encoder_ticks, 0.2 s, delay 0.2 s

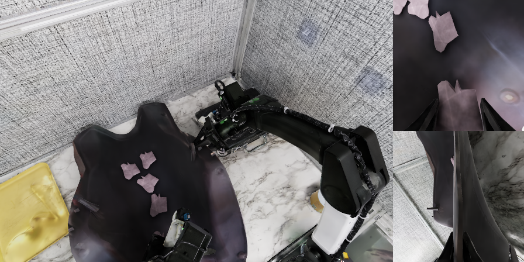R joints 2 111 84 -43 -61 47, 414 -148 179, 16 87 -47, -47 -35 -81, 11. L joints -59 95 64 -45 -28 -6, 239 58 99, 50 8 -86, -64 -63 -44, 52. Camera 152 -2 752, 46 -27 -85, -51 -86 -1
2070,3309,3009,1562,1357,2586,11,1380,3134,2774,1536,1728,1976,52

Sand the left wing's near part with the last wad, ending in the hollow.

2070,3309,3009,1562,1357,2586,1,1349,3147,2742,1567,1731,1943,11
